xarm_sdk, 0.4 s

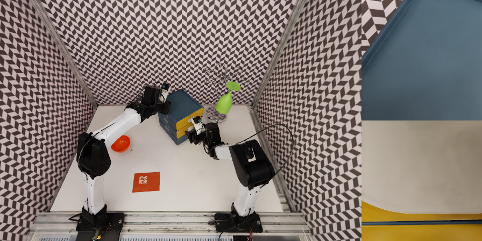R 440 -112 114, 73 57 -36, 61 -79 -1, 70. L 523 21 235, 73 -39 -57, -47 -88 0, 5. Camera -118 -63 870, 64 1 -77, 1 -100 -1
right.set_servo_cartesian([439.9, -111.9, 113.6, -177.7, -68.7, 35.4])
right.set_gripper_position(635)
left.set_servo_cartesian([523.3, 20.8, 234.9, -179.6, -55.2, -28.4])
left.set_gripper_position(47)

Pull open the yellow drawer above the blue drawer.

right.set_servo_cartesian([439.7, -111.4, 116.4, -178.8, -69.2, 36.8])
right.set_gripper_position(639)
left.set_servo_cartesian([510.6, 27.6, 208.7, -179.6, -53.3, -28.5])
left.set_gripper_position(43)
